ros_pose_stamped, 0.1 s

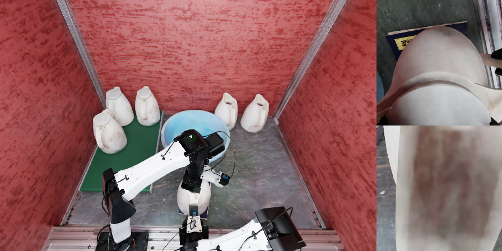R 65 27 112, 83 4 -56, 6 -100 2, 24. L 164 11 227, 0 -10 -100, -94 34 -3, 77. Camera -125 66 867, 67 -3 -74, -2 -100 3
right_pose: {position: {x: 0.0653, y: 0.0268, z: 0.1115}, orientation: {x: -0.883, y: -0.029, z: -0.468, w: 0.005}}
right_gripper: {position: 0.0239}
left_pose: {position: {x: 0.1644, y: 0.0105, z: 0.2274}, orientation: {x: 0.575, y: -0.817, z: 0.040, w: 0.027}}
left_gripper: {position: 0.0766}

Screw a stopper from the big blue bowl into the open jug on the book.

right_pose: {position: {x: 0.0627, y: 0.0238, z: 0.1113}, orientation: {x: -0.882, y: -0.030, z: -0.470, w: 0.007}}
right_gripper: {position: 0.0000}
left_pose: {position: {x: 0.1653, y: 0.0255, z: 0.2254}, orientation: {x: 0.496, y: -0.868, z: 0.014, w: 0.000}}
left_gripper: {position: 0.0360}
